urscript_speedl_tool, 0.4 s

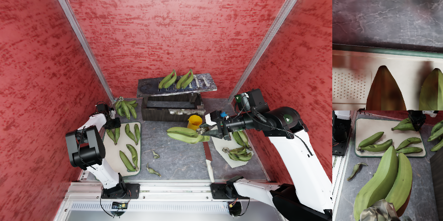R 156 408 232, -82 56 10, -1 -18 98, 26. L -357 728 448, 4 93 37, 97 -12 21, 33. Camera 797, 1 77 63, 100 -1 0

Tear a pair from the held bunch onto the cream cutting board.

speedl(in_tool([0.002, -0.003, 0.000, 0.00, 0.01, 0.00]), a=5) # right
rq_move(211) # right
speedl(in_tool([-0.009, -0.001, 0.027, 0.00, 0.00, 0.00]), a=5) # left
rq_move(191) # left
